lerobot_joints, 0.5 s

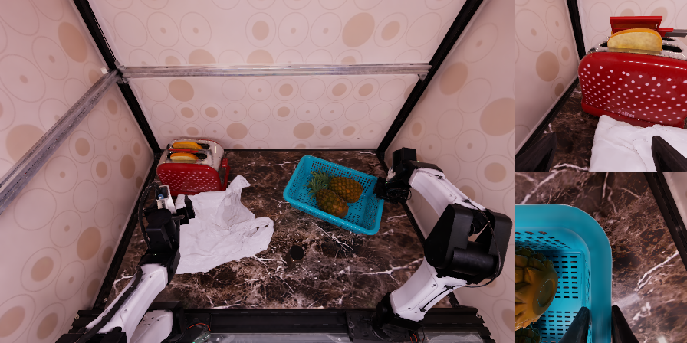R joints -9 104 82 -50 4 14, 392 -412 106, 27 -14 -95, -47 -88 0, 19. L joints 1 59 19 26 -15 0, 338 352 172, 93 27 -26, 26 -96 -6, 89. Camera -53 64 796, 64 0 -77, -1 -100 0
{"right_j1.pos": -9.1, "right_j2.pos": 103.9, "right_j3.pos": 81.8, "right_j4.pos": -50.2, "right_j5.pos": 4.2, "right_j6.pos": 13.6, "right_grip.pos": 21, "left_j1.pos": 1.1, "left_j2.pos": 59.4, "left_j3.pos": 18.5, "left_j4.pos": 25.9, "left_j5.pos": -14.6, "left_j6.pos": -0.1, "left_grip.pos": 100}

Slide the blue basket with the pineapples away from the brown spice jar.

{"right_j1.pos": 0.0, "right_j2.pos": 121.8, "right_j3.pos": 105.9, "right_j4.pos": -60.1, "right_j5.pos": 3.4, "right_j6.pos": 11.9, "right_grip.pos": 0, "left_j1.pos": 1.1, "left_j2.pos": 59.4, "left_j3.pos": 18.5, "left_j4.pos": 25.9, "left_j5.pos": -14.6, "left_j6.pos": -0.1, "left_grip.pos": 100}
